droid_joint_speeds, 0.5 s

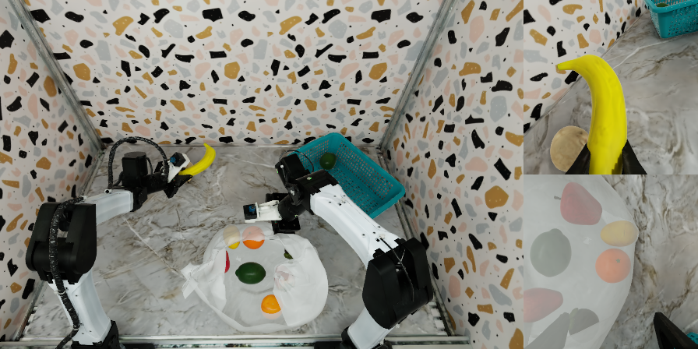R joints 26 94 80 -58 -20 -72, 302 -95 159, 12 43 -90, 97 14 20, 79. L joints -4 112 68 13 38 38, 505 167 128, 63 -67 -41, -78 -57 -26, 22. Camera -121 -55 888, 63 -2 -77, -1 -100 1

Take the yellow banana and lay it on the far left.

[0.34, -0.47, -0.74, 0.51, 0.09, 0.68, 0.00, 0.24, 0.27, 0.05, 0.48, -0.68, -0.64, 0.85]
